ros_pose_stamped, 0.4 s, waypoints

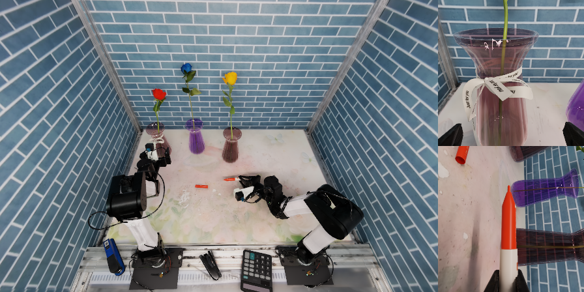R 321 -63 96, 68 67 -28, 38 1 93, 14. L 468 365 145, 100 0 -7, 0 -100 1, 92. Camera -125 65 888, 64 -2 -77, -1 -100 1
right_pose: {position: {x: 0.3214, y: -0.0627, z: 0.0958}, orientation: {x: 0.403, y: 0.692, z: 0.577, w: 0.158}}
right_gripper: {position: 0.0142}
left_pose: {position: {x: 0.4683, y: 0.3651, z: 0.1451}, orientation: {x: 0.733, y: 0.004, z: 0.680, w: 0.003}}
left_gripper: {position: 0.0924}

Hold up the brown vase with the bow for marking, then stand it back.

right_gripper: {position: 0.0000}
left_pose: {position: {x: 0.4675, y: 0.3677, z: 0.1573}, orientation: {x: 0.717, y: 0.009, z: 0.697, w: -0.009}}
left_gripper: {position: 0.0926}
